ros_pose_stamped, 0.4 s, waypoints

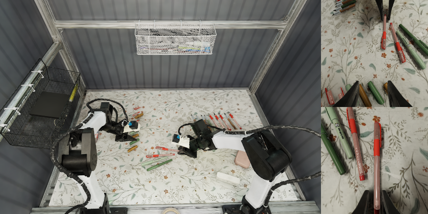R 290 -45 14, 10 63 -77, 98 -17 -1, 22. L 341 185 95, 5 -75 -66, -98 9 -17, 46. Camera -134 61 877, 64 -1 -77, -2 -100 -1
right_pose: {position: {x: 0.2897, y: -0.0452, z: 0.0137}, orientation: {x: -0.722, y: -0.604, z: -0.256, w: 0.221}}
right_gripper: {position: 0.0216}
left_pose: {position: {x: 0.3411, y: 0.1849, z: 0.0952}, orientation: {x: 0.590, y: -0.695, z: 0.329, w: 0.246}}
left_gripper: {position: 0.0458}

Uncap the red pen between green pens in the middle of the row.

right_pose: {position: {x: 0.2940, y: -0.0442, z: 0.0107}, orientation: {x: -0.724, y: -0.602, z: -0.255, w: 0.217}}
right_gripper: {position: 0.0115}
left_pose: {position: {x: 0.3410, y: 0.1849, z: 0.0952}, orientation: {x: 0.591, y: -0.695, z: 0.328, w: 0.246}}
left_gripper: {position: 0.0462}
